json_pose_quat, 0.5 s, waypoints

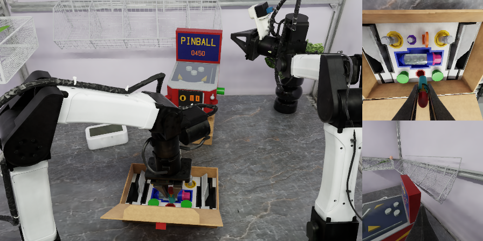R 538 -175 337, 63 78 3, 77 -63 7, 0. L 161 27 87, 2 -5 -100, -16 -99 4, 16. Camera -357 22 678, 81 -3 -58, -4 -100 0
{"right": {"position": [0.538, -0.175, 0.337], "rotation": [0.287, -0.617, -0.320, -0.659], "gripper": 0.000}, "left": {"position": [0.161, 0.027, 0.087], "rotation": [0.024, 0.997, -0.078, 0.014], "gripper": 0.016}}

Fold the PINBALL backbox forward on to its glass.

{"right": {"position": [0.555, -0.180, 0.323], "rotation": [0.299, -0.640, -0.303, -0.640]}, "left": {"position": [0.156, 0.034, 0.075], "rotation": [0.019, 0.998, -0.065, 0.014], "gripper": 0.001}}
